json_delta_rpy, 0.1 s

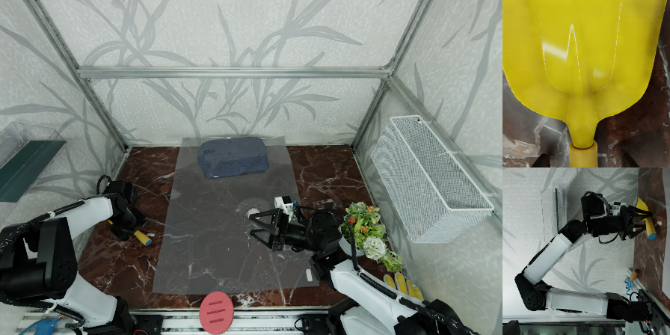R 219 -66 217, 25 97 -1, -2 -1 -100, 94. L 295 371 17, 10 13 -99, 80 -60 0, 47. Camera -51 -59 800, 64 0 -77, 0 -100 0

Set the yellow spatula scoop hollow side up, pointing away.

{"right": {"grip": 1.00}, "left": {"grip": 0.44}}
